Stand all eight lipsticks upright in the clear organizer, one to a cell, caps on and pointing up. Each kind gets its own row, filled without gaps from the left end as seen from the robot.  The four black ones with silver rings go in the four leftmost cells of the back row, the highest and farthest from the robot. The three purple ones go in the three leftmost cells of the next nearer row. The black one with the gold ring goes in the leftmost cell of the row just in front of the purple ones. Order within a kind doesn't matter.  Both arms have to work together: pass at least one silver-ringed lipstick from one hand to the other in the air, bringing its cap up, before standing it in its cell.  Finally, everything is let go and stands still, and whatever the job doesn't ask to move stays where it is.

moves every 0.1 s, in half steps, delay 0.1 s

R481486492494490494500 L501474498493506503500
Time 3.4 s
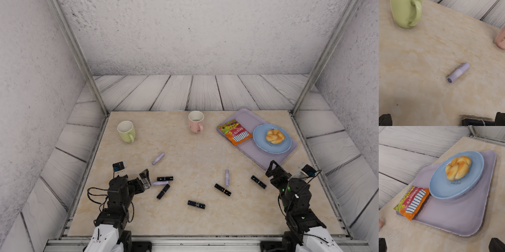C549 R596685353515529594575559470094 L444694353507543590593465509093

R463472487486480488500 L503448499488514507500
R449460483482474483500 L508418498483520511500
R443456481482470481500 L516412494478528514500
R454476479482476481500 L522438486474528514500
R457498474477478480500 L533460472467528514500
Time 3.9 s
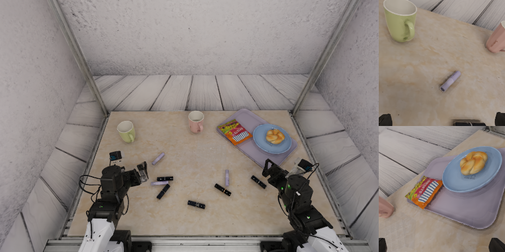C549 R588678352504534594581554477094 L445678355511546588595470504093

R456498473477478477500 L547474462462528513500
R461490476482480481500 L549474463468526512500
R458486477483480479500 L559480458470526513500
R456492476481480478500 L561494454468522515500
R464494478483482479500 L551504459473516516500
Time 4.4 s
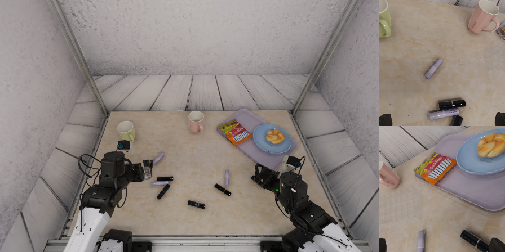C549 R577677347492545589589544486094 L455669350523560576597476490093

R461492479484480477500 L534500467477510513500
R456490476484478477500 L517496475479504513500
R463490480489482481500 L506494484486500507500
R467490481489484481500 L505492489492498504500
R473492482491486482500 L501496488493496503500
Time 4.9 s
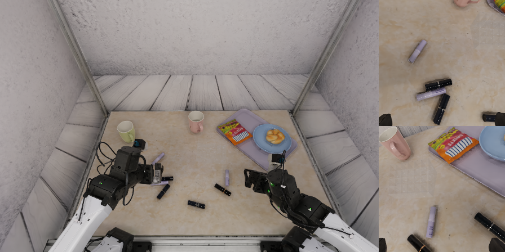C549 R566676343483556581594533497094 L464669346526572565597481483093

R469488482489484483500 L501492491
R479488488492490487500 L503488495
R485490490495494489500 L499490497
R487490491497494491500 L499492497
R487488491498494492500 L498492499
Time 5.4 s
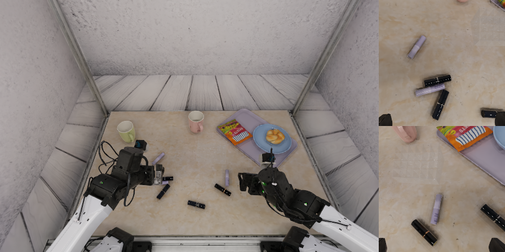C549 R560676341479563575596526505094 L464669344525573563597482483093

R487484494499496494500 L500490500
R489484495499498494500 L500490500
R489484495499498494500 L500490500
R489484495499498494500 L500490500
R495484497 L499490502
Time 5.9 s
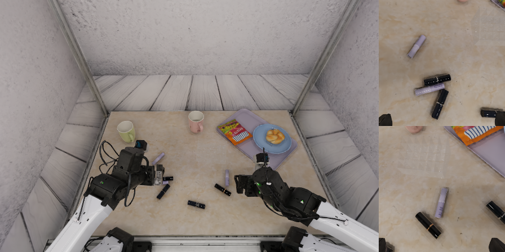C549 R556676339478567571597522509094 L465669344525573563597482483093

R500486500 L499490502
R504486501 L497492501
R506484502 L497492501
R505484503504504501500 L497492501
R505484503504504501500 L497492501
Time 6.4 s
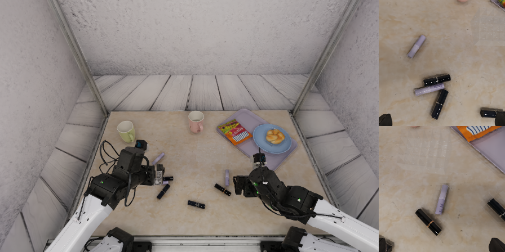C549 R555677339479569569597520510094 L465669344525573563597482484093

R503484502504504501500 L497492501
R503484502504504501500 L497492501
R503484502504504501500 L497492501
R505484503 L500496500
R505484503
R503486502
R503486502
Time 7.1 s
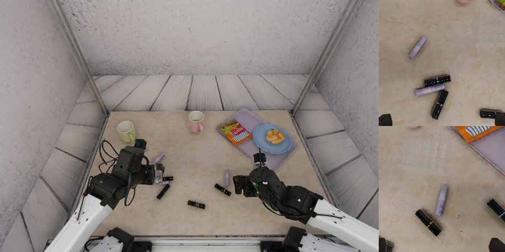C549 R555676339479568570597520509094 L465668344524573564597482485093

R503486502
R503486502
R502488501
R502488501
R502490501
R502492501
R502494501
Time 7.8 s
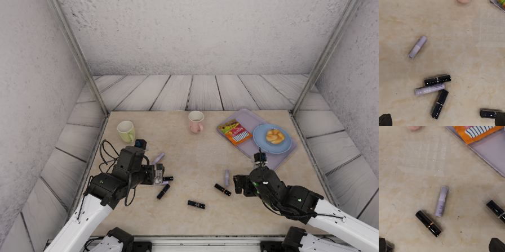C549 R555676339479568571598520509094 L465668344524573564597482485093

R502494501
R502494501
R502494501
R502494501
R502494501
R502494501
R501496498
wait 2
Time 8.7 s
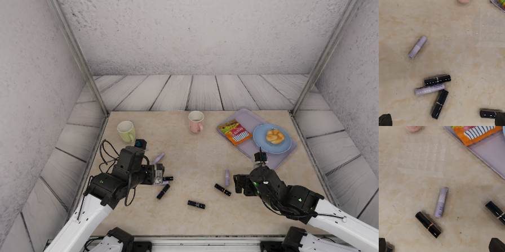C549 R556675339480567571598520508094 L465668344524573564597482485093

hold
hold
L508522503490508508490
L517544504480516516490
L526562505472524520463
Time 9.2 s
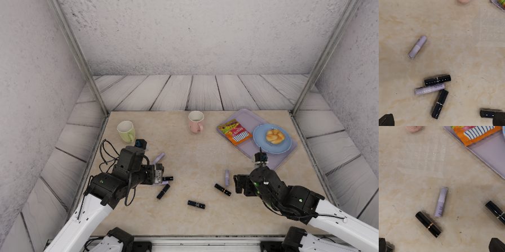C549 R556675339480567571598520508094 L465668345523574563597482485087

L533572505467530524468
L529572500466532523460
L527566496467534521475
L519564493468534519487
L517572489467534521500
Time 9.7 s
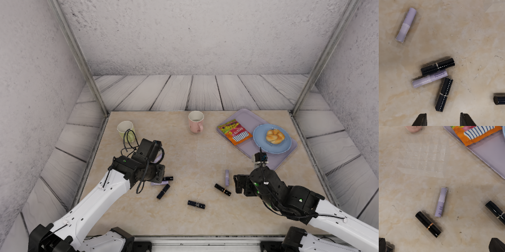C549 R556675339480567571598520508094 L470683347517590541596493474029

L512576486464534522500
L510574485464536522500
L507572486464536522500
L504572483464534522500
L502550482471526514500
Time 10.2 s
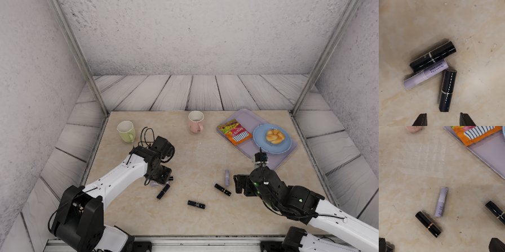C549 R556675339480567571598520508094 L471698347508598517591500458029

L501546481475522512500
L499538483479520510500
L499542483479518510500
L496538481480516508500
L495530482487512506500
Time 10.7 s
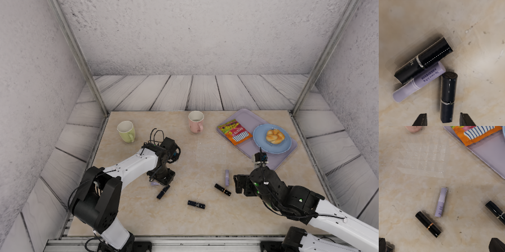C549 R556675339480567571598520508094 L472706347502600505585501448029

L496524485491508503500
L497524486492506502500
L496530485492504502500
L493534481492504502500
L493536478491504503500
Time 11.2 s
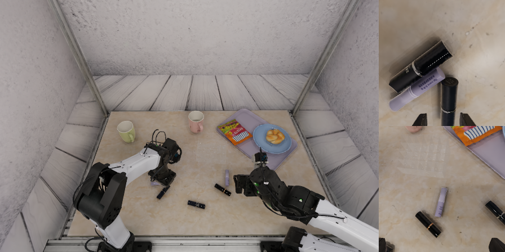C549 R556675339480567571598520508094 L473709348501600504584501446029

L491532477491504503500
L491526477491504503500
L491522477491504503500
L489518476489504502500
L489518476489504502500
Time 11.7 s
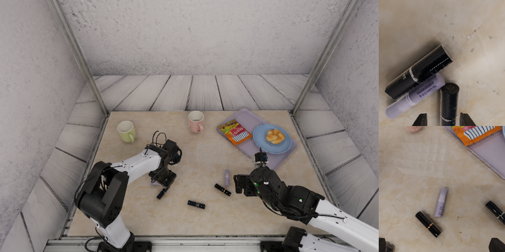C549 R556675339480567571598520508094 L473711348501600504584501446029

L489518473488504504500
L491518474488504504500
L489518473488502504500
L489518473488502504500
L489516476489504502500
L489518476489504502500
L489516476489502502500
L491516474489502502500
L491516474489502502500
L491516474489502502500
L489518473488502504500
L489516473489502502500
L491516477491502503500
L492514480491502503500
